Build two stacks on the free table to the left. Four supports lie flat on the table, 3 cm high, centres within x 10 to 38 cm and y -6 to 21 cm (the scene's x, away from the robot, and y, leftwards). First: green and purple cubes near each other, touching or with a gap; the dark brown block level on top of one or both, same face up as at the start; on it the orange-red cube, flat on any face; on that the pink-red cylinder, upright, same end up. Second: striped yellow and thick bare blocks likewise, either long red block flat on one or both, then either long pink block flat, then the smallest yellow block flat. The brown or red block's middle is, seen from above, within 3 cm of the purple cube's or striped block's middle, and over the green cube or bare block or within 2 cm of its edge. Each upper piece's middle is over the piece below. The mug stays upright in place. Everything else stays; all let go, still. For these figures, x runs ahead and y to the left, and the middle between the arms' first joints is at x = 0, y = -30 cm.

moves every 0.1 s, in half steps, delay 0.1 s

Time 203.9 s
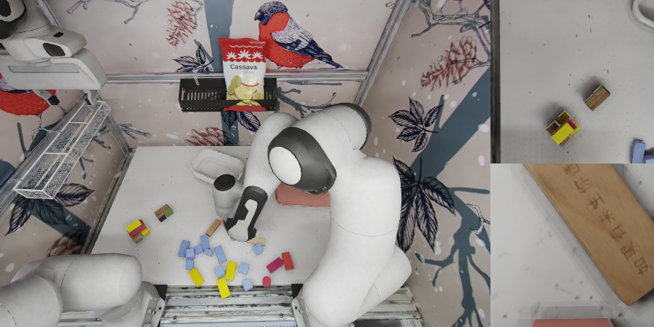C549 R477715353498600501464499593028e532570322 L392579364500600497600500500078e405557252

R489398496
R488416494
R491440492499496496500
R494466489496498495500
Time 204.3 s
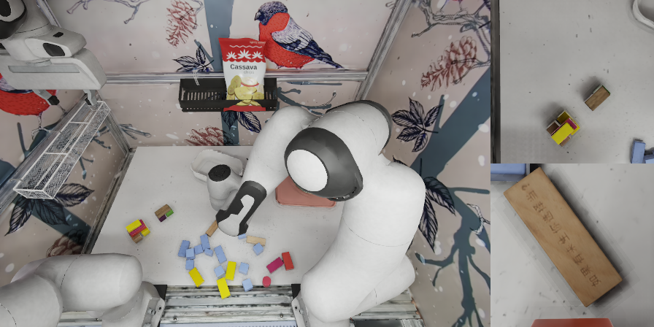C549 R473702354498600503464497593028e536565316 L392579364500600497600500500078e405557252

R496484488495498496500
R493490490493498498500
R491490494493498498500
R491490494495498496500
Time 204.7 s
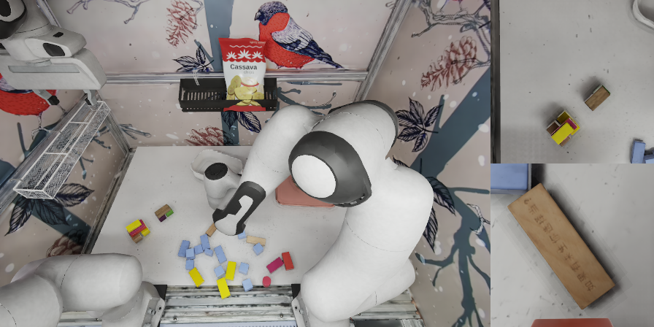C549 R472701354498600502464497593028e536564314 L392579364500600497600500500078e405557252

R494490495495498496500
R495492494493498498500
R497494492494498499500
R496494491494498499500
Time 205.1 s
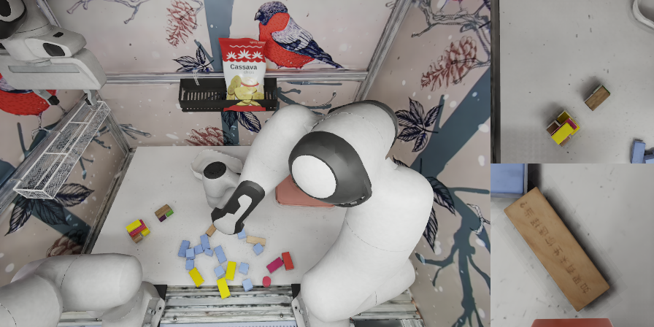C549 R472701354499600502464497593028e536564313 L392579364500600497600500500078e405557252

R497494492494498499500
R498494494
R499494496
R502496499
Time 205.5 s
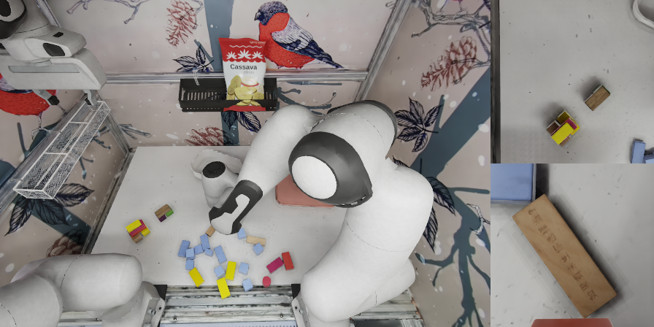C549 R471701353499600500463500593028e536564313 L392579364500600497600500500078e405557252

R503496500
R503496500
R503498500
hold
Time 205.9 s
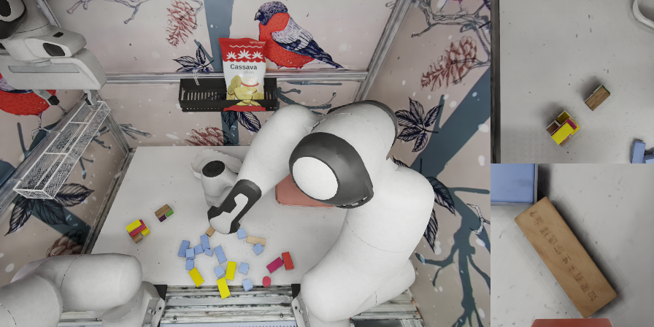C549 R471700353499600500463500593028e536563313 L392579364500600497600500500078e405557252

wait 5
R477498502500494500500
R450496507500490500500
R422494513500486500500
R400494520500482500500
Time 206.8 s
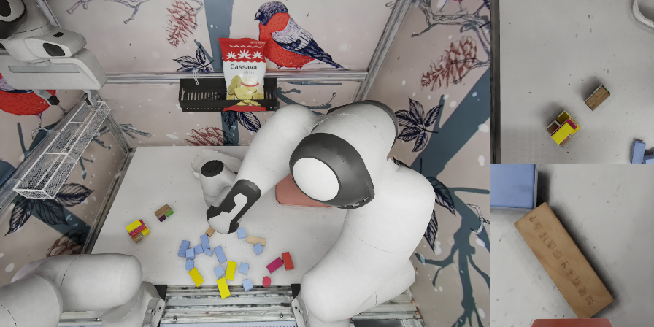C549 R468698353499600500461499592028e535564313 L392579364500600497600500500078e405557252

R387500523499480498500
R407512520499484498500
R406518521499484498500
R405520524499482498500
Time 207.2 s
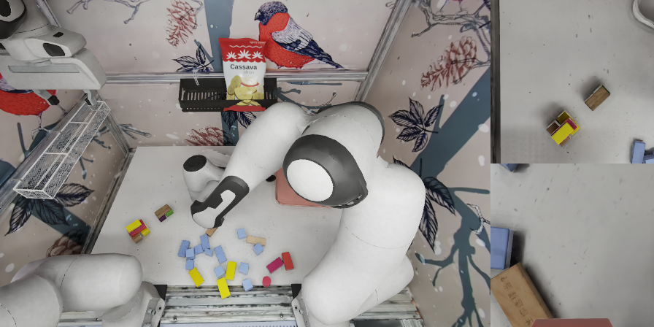C549 R456695355499600500455499589028e532566315 L392579364500600497600500500078e405557252

R396518528499480498500
R414520525499484498500
R409520526502484499500
R406520528502482499500
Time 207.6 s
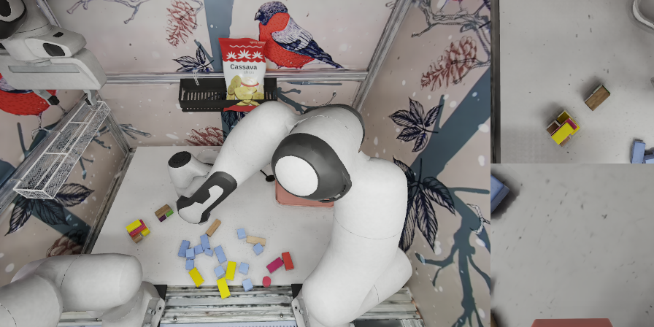C549 R444694357499600499448500586028e528570319 L392579364500600497600500500078e405557252

R396518528503480498500
R412518526503484498500
R408520527503484498500
R404522529503484498500
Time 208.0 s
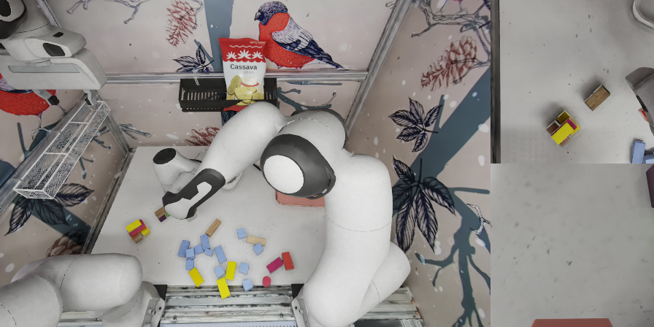C549 R433693358498600499442500582028e523574323 L392579364500600497600500500078e405557252

R397520533503482498500
R413522531503484498500
R410534530503484498500
R414544529503486498500
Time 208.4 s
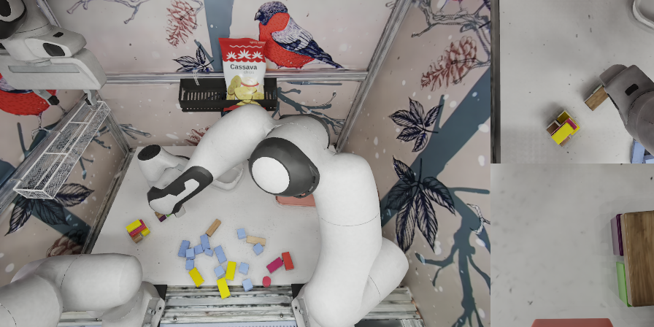C549 R420691360498600498436501576028e517581326 L392579364500600497600500500078e405557252

R417548530505486496500
R430546527505488496500
R449556526506492498500
R466560525508494497500
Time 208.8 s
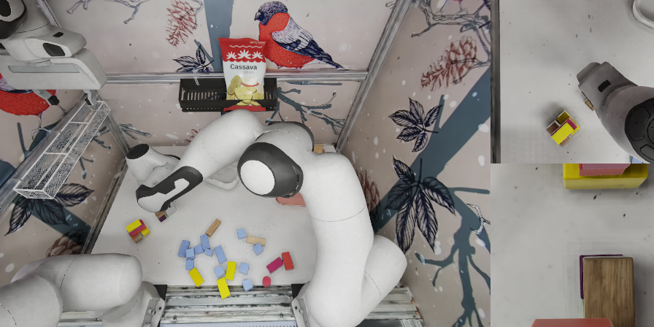C549 R412694361498600497432501574028e513586328 L392579364500600497600500500078e405557252

R478562524508496497500
R483560520508496497500
R483550518508496497500
R483542518509496498500
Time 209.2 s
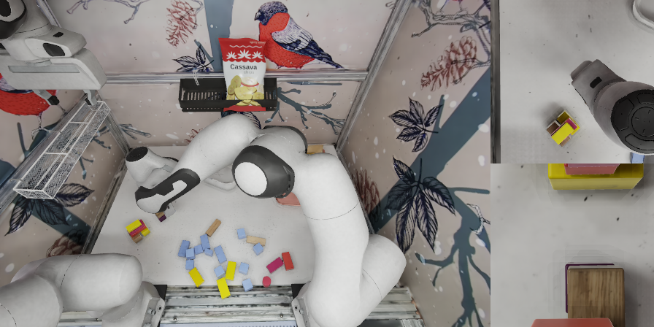C549 R411698362499600496432502573028e511590330 L392579364500600497600500500078e405557252

R485534516509498498500
R486530515509498498500
R488528517509498498500
R488530517509498498500
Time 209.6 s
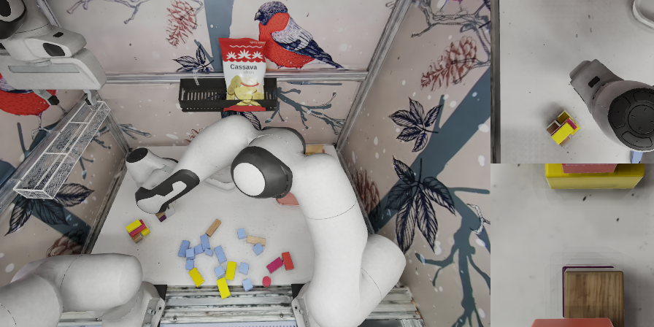C549 R411699363499600497431502572028e509592330 L392579364500600497600500500078e405557252

R487528512509498498500
R489528508
R492524503
R496516501
